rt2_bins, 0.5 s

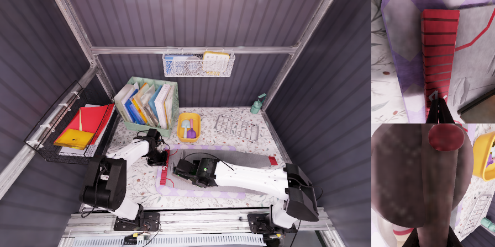R 208 20 129, 52 -3 -86, 85 -5 52, 25. L 263 206 53, -2 -32 -95, -4 -95 32, 0. Camera -44 80 798, 63 1 -78, 1 -100 0

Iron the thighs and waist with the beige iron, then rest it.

0 137 141 141 127 116 126 255 128 128 128 128 129 128 255
